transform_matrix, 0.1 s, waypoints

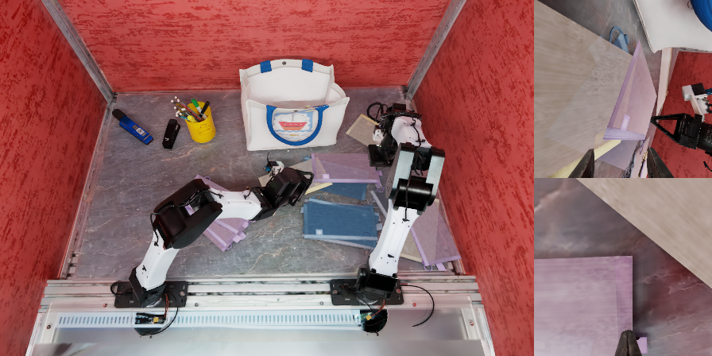R 400 -401 21, -1 0 -100, -1 -100 0, 0. L 339 -157 49, 59 -62 -51, 35 -37 86, 39. Camera -142 -30 982, 47 0 -88, -1 -100 -1
right matrix: 1.000 -0.015 -0.015 0.400 -0.015 -1.000 0.001 -0.401 -0.015 -0.001 -1.000 0.021; gripper: 0.000
left matrix: 0.723 0.353 0.594 0.339 0.691 -0.371 -0.620 -0.157 0.002 0.859 -0.512 0.049; gripper: 0.039

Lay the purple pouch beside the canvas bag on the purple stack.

right matrix: 1.000 -0.022 0.000 0.404 -0.022 -1.000 -0.006 -0.399 0.000 0.006 -1.000 0.019
left matrix: 0.727 0.350 0.591 0.349 0.687 -0.377 -0.621 -0.166 0.005 0.858 -0.514 0.047; gripper: 0.040
